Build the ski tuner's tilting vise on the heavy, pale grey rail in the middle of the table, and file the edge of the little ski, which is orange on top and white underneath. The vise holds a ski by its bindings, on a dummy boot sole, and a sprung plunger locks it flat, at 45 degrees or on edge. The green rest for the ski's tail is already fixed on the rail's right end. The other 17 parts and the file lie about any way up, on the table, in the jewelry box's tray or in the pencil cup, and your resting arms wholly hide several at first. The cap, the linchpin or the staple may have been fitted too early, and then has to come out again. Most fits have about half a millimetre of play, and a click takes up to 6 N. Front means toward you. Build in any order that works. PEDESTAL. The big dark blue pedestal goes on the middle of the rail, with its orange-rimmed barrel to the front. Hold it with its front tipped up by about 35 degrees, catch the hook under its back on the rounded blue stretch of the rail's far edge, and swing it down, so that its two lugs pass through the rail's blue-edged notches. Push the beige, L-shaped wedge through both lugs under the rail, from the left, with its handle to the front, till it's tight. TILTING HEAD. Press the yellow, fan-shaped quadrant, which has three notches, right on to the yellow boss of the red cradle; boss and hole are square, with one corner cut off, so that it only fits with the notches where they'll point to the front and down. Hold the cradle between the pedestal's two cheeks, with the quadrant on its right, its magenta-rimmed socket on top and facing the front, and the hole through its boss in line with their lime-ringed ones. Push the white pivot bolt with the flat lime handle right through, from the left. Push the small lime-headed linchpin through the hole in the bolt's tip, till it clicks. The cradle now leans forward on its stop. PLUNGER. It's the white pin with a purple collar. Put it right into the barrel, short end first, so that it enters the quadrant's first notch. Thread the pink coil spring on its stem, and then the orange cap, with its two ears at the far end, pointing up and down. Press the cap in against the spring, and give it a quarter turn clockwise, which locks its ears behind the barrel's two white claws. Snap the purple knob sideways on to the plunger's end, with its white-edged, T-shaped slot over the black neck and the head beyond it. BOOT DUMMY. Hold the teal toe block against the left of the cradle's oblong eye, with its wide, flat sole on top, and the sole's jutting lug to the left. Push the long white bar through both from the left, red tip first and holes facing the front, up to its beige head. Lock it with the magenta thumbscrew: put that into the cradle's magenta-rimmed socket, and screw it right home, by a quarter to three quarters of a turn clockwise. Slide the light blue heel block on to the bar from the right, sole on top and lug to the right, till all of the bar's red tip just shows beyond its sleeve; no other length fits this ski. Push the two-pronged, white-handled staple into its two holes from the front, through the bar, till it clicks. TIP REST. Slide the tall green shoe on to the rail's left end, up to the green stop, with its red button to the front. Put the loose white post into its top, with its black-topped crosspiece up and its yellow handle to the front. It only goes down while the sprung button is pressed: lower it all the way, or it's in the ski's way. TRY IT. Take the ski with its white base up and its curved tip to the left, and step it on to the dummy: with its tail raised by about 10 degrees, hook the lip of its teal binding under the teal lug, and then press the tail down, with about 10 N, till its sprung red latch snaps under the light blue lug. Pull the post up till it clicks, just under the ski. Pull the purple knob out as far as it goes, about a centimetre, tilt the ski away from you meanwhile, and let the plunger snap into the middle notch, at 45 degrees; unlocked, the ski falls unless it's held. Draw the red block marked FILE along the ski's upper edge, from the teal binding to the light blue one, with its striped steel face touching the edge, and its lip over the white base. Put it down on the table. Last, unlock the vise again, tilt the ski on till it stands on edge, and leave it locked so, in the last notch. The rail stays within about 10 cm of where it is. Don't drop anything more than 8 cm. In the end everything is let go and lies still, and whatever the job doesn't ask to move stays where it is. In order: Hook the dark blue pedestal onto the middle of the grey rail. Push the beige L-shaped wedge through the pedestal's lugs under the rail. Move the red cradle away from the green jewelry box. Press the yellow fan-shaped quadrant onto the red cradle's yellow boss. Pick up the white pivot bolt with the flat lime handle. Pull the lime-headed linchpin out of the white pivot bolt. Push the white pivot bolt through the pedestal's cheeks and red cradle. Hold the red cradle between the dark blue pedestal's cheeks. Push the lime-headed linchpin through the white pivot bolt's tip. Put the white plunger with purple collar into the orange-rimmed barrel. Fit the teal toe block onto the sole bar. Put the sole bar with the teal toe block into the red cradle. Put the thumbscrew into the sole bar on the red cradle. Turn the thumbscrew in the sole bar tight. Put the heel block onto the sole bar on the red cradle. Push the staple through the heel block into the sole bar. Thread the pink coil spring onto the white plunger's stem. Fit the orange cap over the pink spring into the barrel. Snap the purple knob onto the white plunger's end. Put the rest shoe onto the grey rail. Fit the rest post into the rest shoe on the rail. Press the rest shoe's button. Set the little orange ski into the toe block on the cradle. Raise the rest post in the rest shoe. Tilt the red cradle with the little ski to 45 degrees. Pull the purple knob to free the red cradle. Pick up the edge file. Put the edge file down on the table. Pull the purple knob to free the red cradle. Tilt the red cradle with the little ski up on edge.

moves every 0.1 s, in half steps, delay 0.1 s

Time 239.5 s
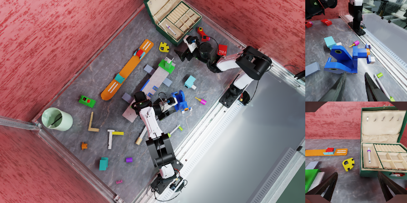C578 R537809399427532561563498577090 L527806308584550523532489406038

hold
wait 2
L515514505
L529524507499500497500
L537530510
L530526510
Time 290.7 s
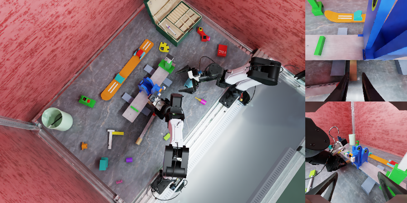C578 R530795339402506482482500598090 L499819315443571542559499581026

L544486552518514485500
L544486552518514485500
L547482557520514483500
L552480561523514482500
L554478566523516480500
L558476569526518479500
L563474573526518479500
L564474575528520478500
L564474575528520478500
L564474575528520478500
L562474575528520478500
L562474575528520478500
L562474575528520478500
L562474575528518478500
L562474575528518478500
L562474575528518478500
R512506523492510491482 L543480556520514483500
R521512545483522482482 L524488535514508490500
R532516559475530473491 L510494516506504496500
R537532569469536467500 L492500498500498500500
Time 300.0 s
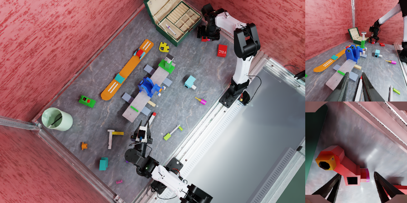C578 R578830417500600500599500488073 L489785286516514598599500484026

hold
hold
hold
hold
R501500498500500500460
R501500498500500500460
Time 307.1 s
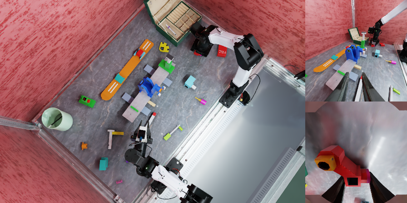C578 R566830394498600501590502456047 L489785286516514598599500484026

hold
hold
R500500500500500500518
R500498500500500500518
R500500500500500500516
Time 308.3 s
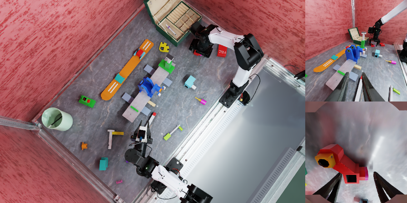C578 R566826394499600500590501456071 L489785286516514598599500484026

R461364504510474501500
R454368493509464497500
R448388492508456494500
R450408492509452490500
R451440497510450489500
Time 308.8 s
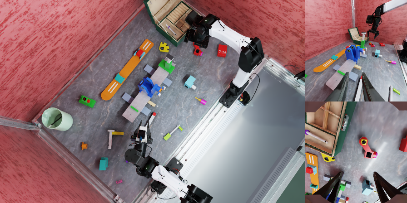C578 R552800397491599508597510477071 L489785286516514598599500484026

R450460499511450487500
R444476503513450487500
R441480508516450490500
R436492511517448493500
R434502515516448495500
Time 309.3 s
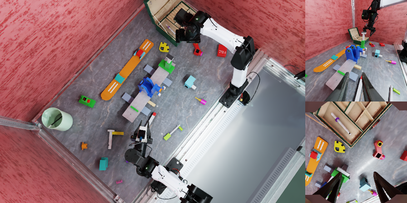C578 R539796397492599512599507508071 L489785286516514598599500484026

R429518517518448495500
R424528520520448498500
R424542522521452500500
R425546524520456502500
R431544524520462504500
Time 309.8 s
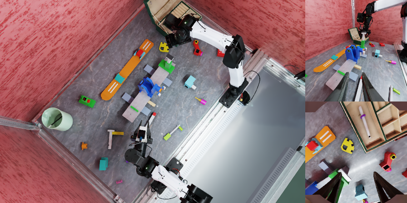C578 R527804397491598515592503538071 L489785286516514598599500484026

R445546522518470504500
R458544518514476502500
R470540515512482502500
R473534512510486501500
R475530511510490501500
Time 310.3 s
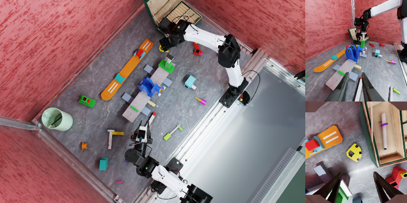C578 R521812399487598518586502551071 L489785286516514598599500484026

R478524510508492501500
R480524508508492501500
R485524508506492500500
R486524506506492500500
R484524505506494500500
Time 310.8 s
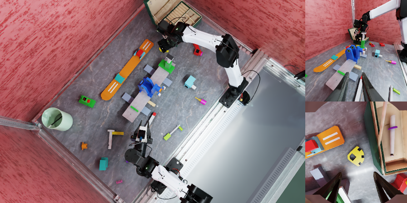C578 R519816400486597519584502554071 L489785286516514598599500484026

R486518504506494500500
R488512505506496500500
R492508504
R492506506
R494506504
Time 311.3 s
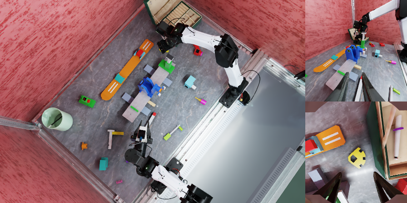C578 R518817400485597519583502555071 L489785286516514598599500484026

R494506504
R495506503
R496506501
R497504501
R499502502
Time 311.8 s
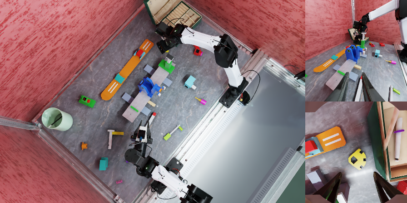C578 R517818400485597521583500556071 L489785286516514598599500484026

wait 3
R498518508498500499500
R496534513496498499500
R493546517
R493542515496498499500
R491530514
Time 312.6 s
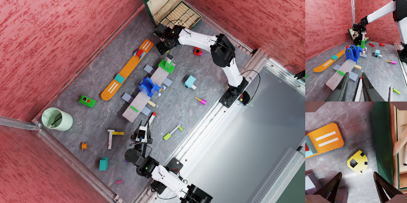C578 R517825401488597520582498558071 L489785286516514598599500484026

R494518513
R494514513
R497510510
R499512508
R499516508
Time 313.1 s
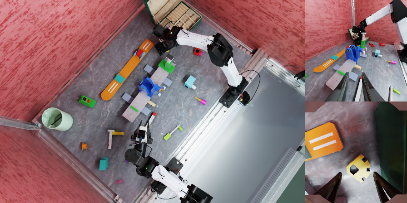C578 R515828402487597521581499558071 L489785286516514598599500484026

R502522507
R502522507
R504516506
R504508506
R505504504
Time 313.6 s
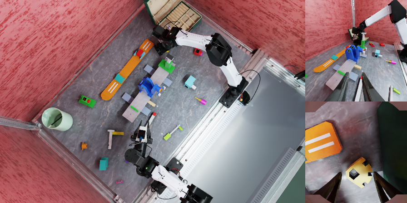C578 R515830403487597521581498558071 L489785286516514598599500484026

R505504504
R505504504
R504504501
hold
hold
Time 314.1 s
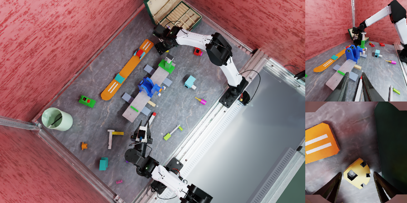C578 R515831403487597520582499557071 L489785286516514598599500484026

hold
hold
hold
hold
R500500500500500500460
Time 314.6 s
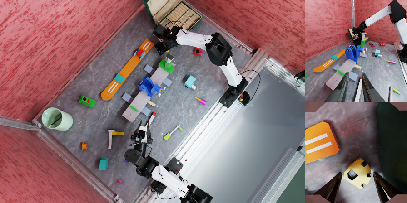C578 R515831403486597519582500558071 L489785286516514598599500484026

R500500500500500500460
R500500500500500500460
R500500500500500500460
R500500500500500500460
hold
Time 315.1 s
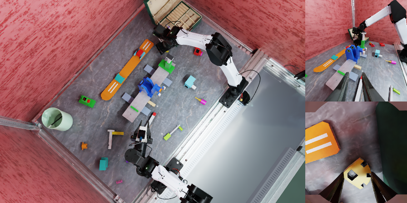C578 R515831403486597519582500558058 L489785286516514598599500484026

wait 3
R500468500
R502438501
R510402501500502500490
R517372506
R541350509503506503490
R564332510503510505490
R553364506504508506490
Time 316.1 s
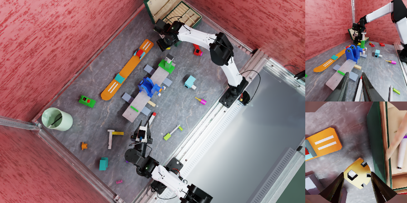C578 R519816404489598518583499555058 L489785286516514598599500484026

R570376506504510506490
R587392505503510503490
R601410505501512503490
R609424508501514503490
R601442505501514503490
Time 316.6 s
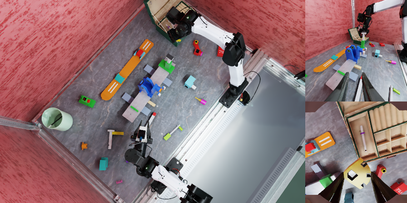C578 R536800408489597520588500547058 L489785286516514598599500484026

R566458498501506503490
R561478499503506503490
R567492501503506503490
R580498505504510506490
R556484514508508509490
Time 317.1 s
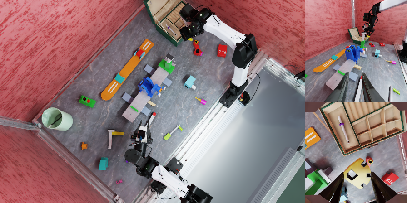C578 R552801407494598517591499541058 L489785286516514598599500484026

R543494516511506510490
R535510515511504510490
R545528510510504509490
R533514515510504509490
R519508519513502511490
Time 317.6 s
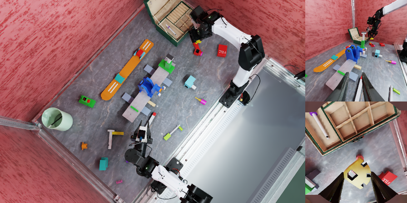C578 R564810408495599516594499535058 L489785286516514598599500484026

R504504520515500511490
R506508514513500511490
R506504514512502508490
R503496516512502508490
R500490515512500508490
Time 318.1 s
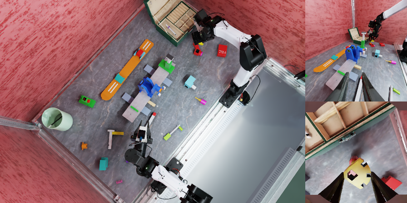C578 R566817409494598518594500534058 L489785286516514598599500484026

R502490513510500507490
R501484511508500507490
R499486510508500507490
R497488510508500507490
R498494506509500505490
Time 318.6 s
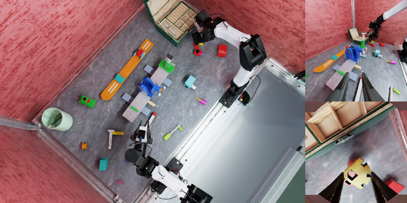C578 R567819410493598519594500534058 L489785286516514598599500484026

R500494506507500504490
R498488508507500504490
R497482510507500504490
R498482508507500504490
R498482508507500504490
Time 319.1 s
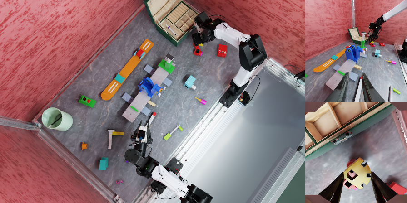C578 R567821410492598520594501534058 L489785286516514598599500484026

R498482506507500504490
R498482506505500504490
R501482504505500504490
R499482504
R499486504
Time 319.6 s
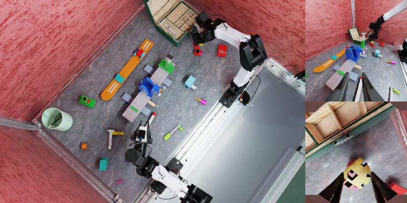C578 R567819410491597522594501533058 L489785286516514598599500484026

R497494501
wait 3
R497506501
R494512500501498498490
R494516500
R494516498
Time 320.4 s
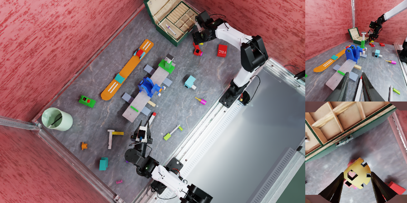C578 R566818411490597523594502534058 L489785286516514598599500484026

R499518497
R501518496
R501516496
R501516496
R501516496
R501516496
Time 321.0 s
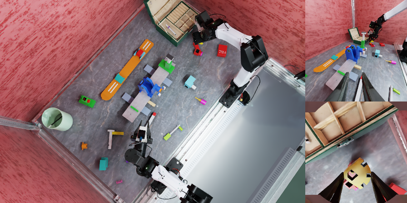C578 R566819411490597524594502534058 L489785286516514598599500484026

R501514496
R501508498
hold
hold
hold
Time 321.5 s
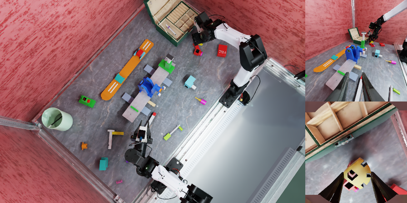C578 R566821411491597523594501534058 L489785286516514598599500484026

R500502500
R500504500
R498508499
R501510498
R501512498
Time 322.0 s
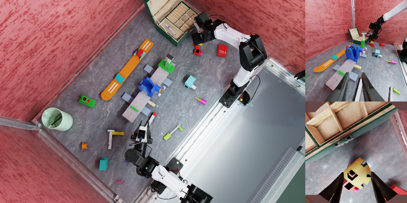C578 R566821411491597523594501534058 L489785286516514598599500484026

R500510500
R499510502
R499510502
R500506500
R500504500
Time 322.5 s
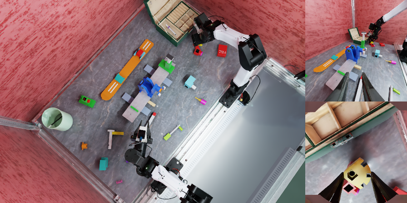C578 R566823411491597523594500534058 L489785286516514598599500484026

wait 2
R500506500
R500508500
R504516495499500497490
R508520488495500496490
R511522485492500493490
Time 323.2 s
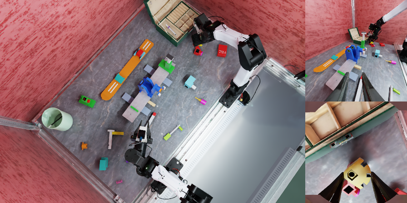C578 R566824411491597524594500534058 L489785286516514598599500484026

R511520485492500493490
R514522482490500493490
R516526478488500492490
R519530475486500491490
R522534471485500489490
R522536469485500489490
R522536469485500489490
R522536471485500489490
R522536469485500489490
R522536469485500489490
R520536471485500489490
R522536469485500489490
R522536471485500489490
R522536471485500489490
R511516487493500496514
R497496501502500501512
R499498502500500500510
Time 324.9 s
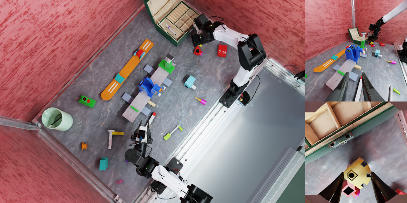C578 R566825410492597523594500534069 L489785286516514598599500484026

R497492503
R497492503
R497492503
R497492503
R497492503
R497492503
R497492503
R497492503
R497492503
R499494504
R500496500
hold
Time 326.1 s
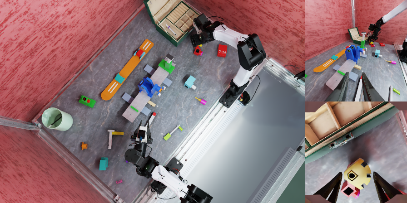C578 R566824411491597524594500534069 L489785286516514598599500484026

hold
hold
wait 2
R499470489500498500500 L491498495490490497500
R500442479500496500500 L480494489481480494500
R500440481 L480494489481478494500
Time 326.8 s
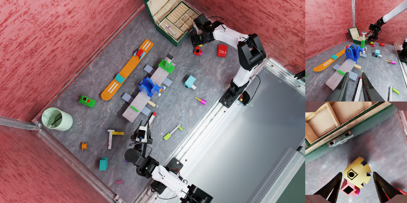C578 R566822410492597522594500535069 L489784286514517598599498486026

R494434467502490501500 L479500487477476493500
R493444449499482497500 L480516485473476487500
R492446434496478492500 L478514482471474486500
R489442431496474492500 L478510482470472488500
R489440431498472493500 L479512481471472491500
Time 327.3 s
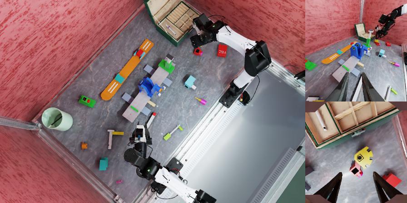C578 R562809401489597523589500545069 L485781284502528596600494500026

R492442428498470493500 L480514479471472491500
R498458441496476492500 L483514482476478490500
R498460441497476491500 L483512482476478490500
R495460437497474491500 L481508481475478492500
R492454428497470491500 L481506481473476491500
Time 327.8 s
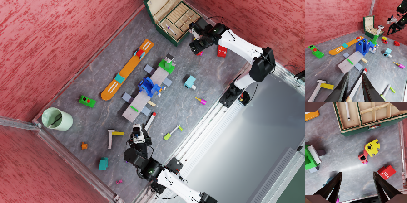C578 R559799389488597520580498560069 L482781282491540591599491514026

R496460442498476493500 L482508484478478491500
R498460442498476493500 L483512482478476491500
R497464436499474491500 L481512479476474488500
R490458425499470491500 L478506478474472489500
R495466444498478493500 L480504483480478491500
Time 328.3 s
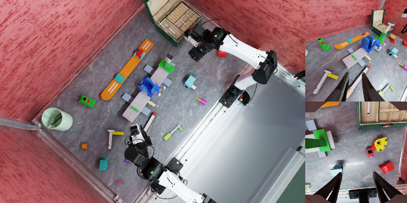C578 R555791376486598517567496575069 L479779279481550584596491527026

R497468444498478493500 L479508481478476491500
R499472439499474491500 L480512477475474488500
R491468424499468491500 L478506476472472489500
R488468419499466491500 L476502476471470491500
R490472419499466491500 L476506471470468488500
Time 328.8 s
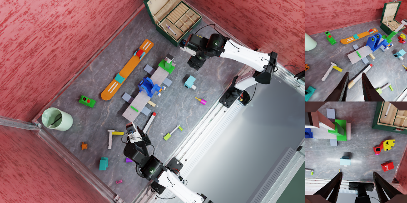C578 R551783362485598514550495586069 L476778277473561574591491540026

R490480425499468489500 L476510469470468488500
R490490425497468489500 L474510469470466488500
R487498424498468487500 L477506467470466490500
R487506429498470487500 L476506469471468491500
R483510427500468487500 L478504465471468491500
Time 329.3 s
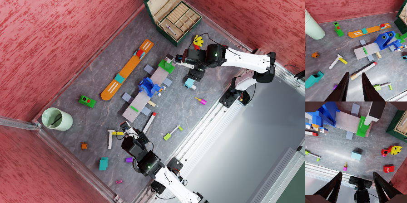C578 R546779345485598510527495596069 L472777275466574559583493556026

R482514425500468487500 L478506465470466490500
R481516429499468489500 L479504466470468490500
R479524428499468489500 L486506472477476493500
R479528428501468490500 L492510474485482495500
R477530427501468492500 L499510479489490496500
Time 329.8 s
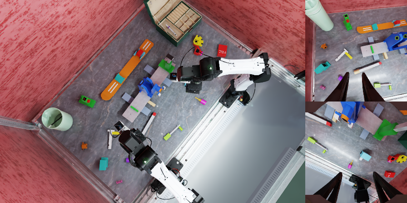C578 R543781330488599507505494600069 L468777272463582544574497567026

R473536426498468493500 L499508485492494499500
R471540428498468493500 L500506487494494500500
R466544422497466495500 L499504491494496500500
R468548418497464495500 L499504491
R468552418496466494500 L499502496
